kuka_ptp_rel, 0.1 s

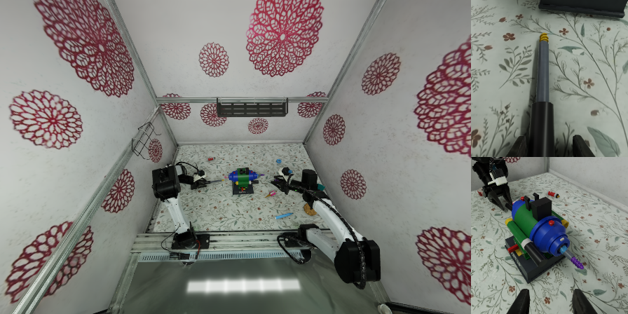R joints 2 56 32 -11 -49 -25, 268 -168 191, 53 77 -36, 82 -57 0, 35. L joints 17 122 71 -50 51 101, 353 274 19, 12 -78 -61, -99 -17 2, 38. Camera -137 65 878, 65 -1 -76, -2 -100 0

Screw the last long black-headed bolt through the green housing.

R: GRIP(35.4)
L: PTP_REL {A1 0.05, A2 0.02, A3 0.07, A4 -0.13, A5 -0.03, A6 0.16}
L: GRIP(39.1)
